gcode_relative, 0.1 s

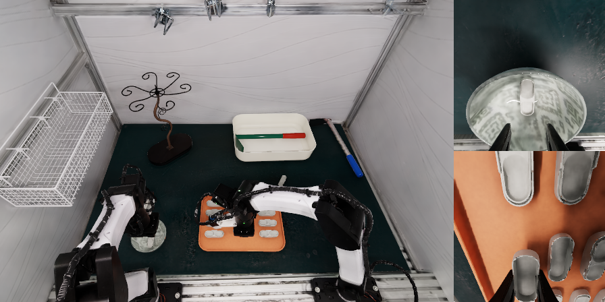R 191 4 38, 0 -2 -100, 100 -7 0, 23. L 175 326 73, -1 -1 -100, -3 -100 1, 37. Camera -142 77 865, 65 -3 -76, -3 -100 1

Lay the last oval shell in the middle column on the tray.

T1 G91 G1 X0.0 Y0.4 Z0.1 A0.0 B0.0 C0.0 S17.7
T2 G91 G1 X0.0 Y-0.2 Z-0.4 A0.0 B0.0 C-0.1 S38.8
